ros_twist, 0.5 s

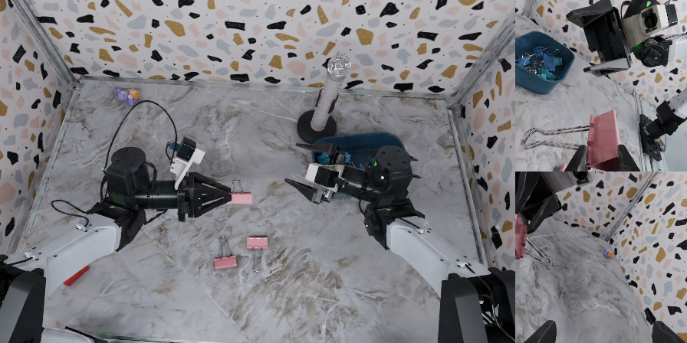R 382 -81 218, 34 93 -11, 81 -23 53, 69. L 312 60 204, 12 -99 -11, -78 -16 60, 24. Camera 24 -8 873, 46 1 -89, 6 -100 2

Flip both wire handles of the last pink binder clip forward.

right_twist: {linear: {x: 0.017, y: -0.017, z: 0.013}, angular: {x: -0.01, y: 0.07, z: -0.13}}
right_gripper: {position: 0.070}
left_twist: {linear: {x: -0.079, y: 0.137, z: -0.208}, angular: {x: 0.59, y: -0.55, z: 0.16}}
left_gripper: {position: 0.016}
